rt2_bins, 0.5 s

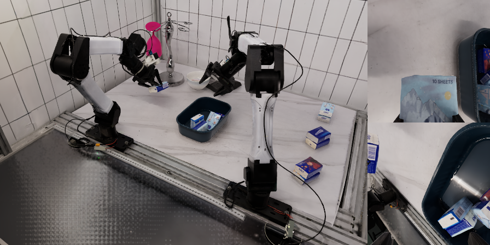R 299 23 173, -24 60 -76, 28 -71 -65, 73. L 260 250 133, 45 -43 -78, -6 -89 45, 41. Camera -589 -391 718, 69 41 -59, 52 -86 1

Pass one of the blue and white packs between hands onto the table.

0 113 126 118 115 95 163 45 108 180 111 159 121 152 156
